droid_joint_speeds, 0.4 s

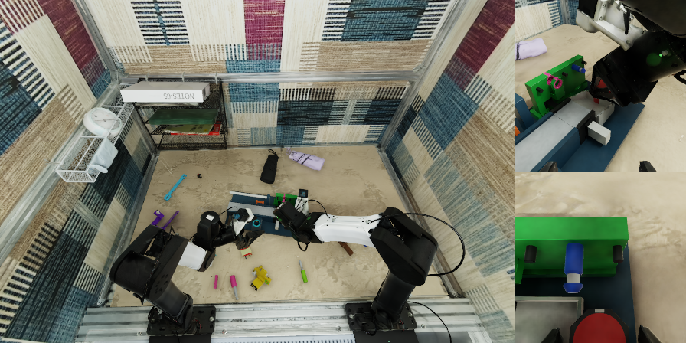R joints 48 102 54 -15 38 50, 331 -91 52, 69 -15 -70, -20 -98 1, 52. L joints -23 91 16 58 43 12, 267 70 103, 39 -89 -23, -92 -40 1, 53. Camera -109 69 863, 63 0 -78, -2 -100 -1

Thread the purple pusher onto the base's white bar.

[0.02, -0.06, 0.02, -0.12, 0.01, 0.03, 0.41, 0.01, -0.05, 0.05, -0.19, -0.06, -0.05, 0.47]
